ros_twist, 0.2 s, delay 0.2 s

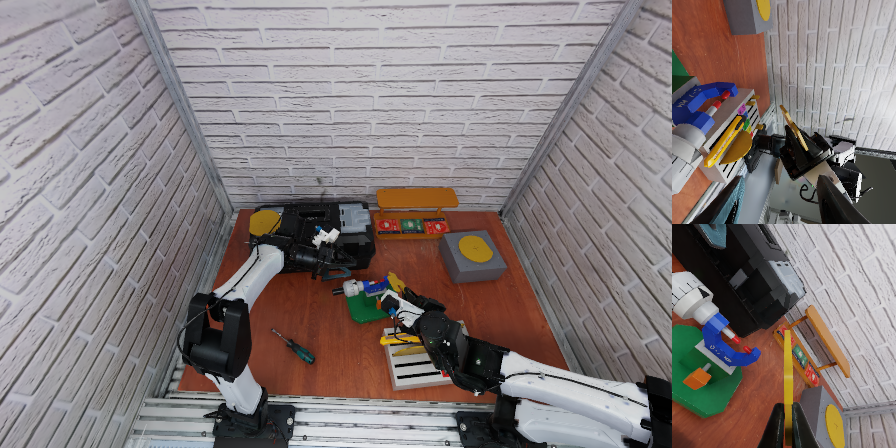R 259 -79 224, 92 25 -30, 38 -53 76, 4. L 319 72 244, -8 -96 -25, -5 -25 97, 51. Camera -91 82 894, 65 3 -76, 3 -100 -2

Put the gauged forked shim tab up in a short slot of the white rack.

right_twist: {linear: {x: -0.039, y: -0.045, z: -0.059}, angular: {x: -0.21, y: -0.22, z: 0.12}}
right_gripper: {position: 0.000}
left_twist: {linear: {x: -0.025, y: -0.094, z: 0.012}, angular: {x: 0.14, y: 0.47, z: -0.26}}
left_gripper: {position: 0.052}
